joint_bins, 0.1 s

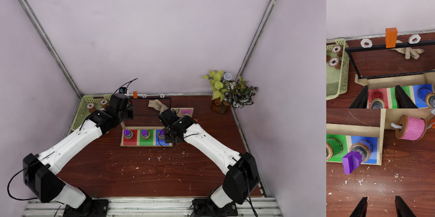R joints 40 88 78 -61 12 34, 286 -117 181, 37 2 -93, 6 -100 0, 40. L joints -33 90 83 -34 -23 -17, 406 118 275, 80 -6 -60, -9 -100 -2, 39. Camera -112 -68 900, 63 0 -77, -1 -100 -1

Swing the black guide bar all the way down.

123 115 115 133 125 117 110 128 135 134 134 125 129 110
